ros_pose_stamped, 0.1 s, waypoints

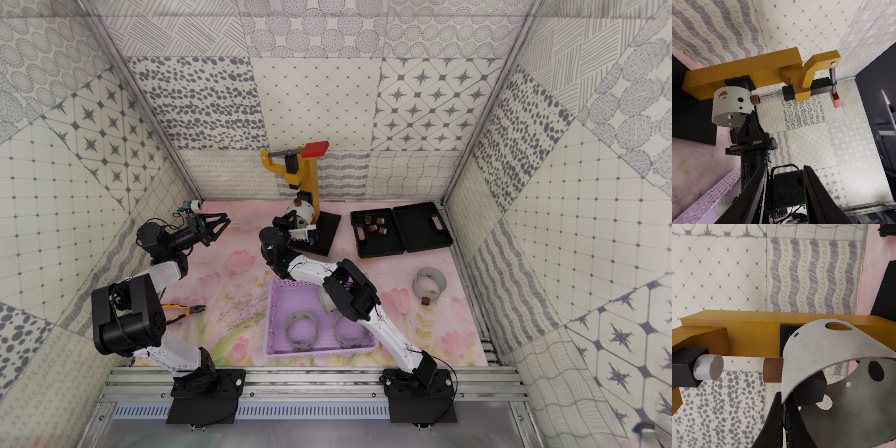R 492 88 201, 96 -28 1, -1 -5 -100, 2. L 399 284 280, 56 -82 7, -19 -5 98, 32. Camera -118 -60 895, 63 -1 -78, 0 -100 1
right_pose: {position: {x: 0.4918, y: 0.0876, z: 0.2010}, orientation: {x: -0.436, y: 0.553, z: -0.577, w: 0.414}}
right_gripper: {position: 0.0023}
left_pose: {position: {x: 0.3989, y: 0.2842, z: 0.2801}, orientation: {x: 0.668, y: 0.138, z: 0.281, w: 0.675}}
left_gripper: {position: 0.0317}

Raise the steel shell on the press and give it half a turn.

right_pose: {position: {x: 0.4917, y: 0.0864, z: 0.2412}, orientation: {x: -0.436, y: 0.552, z: -0.570, w: 0.424}}
right_gripper: {position: 0.0000}
left_pose: {position: {x: 0.3989, y: 0.2840, z: 0.2799}, orientation: {x: 0.668, y: 0.136, z: 0.278, w: 0.676}}
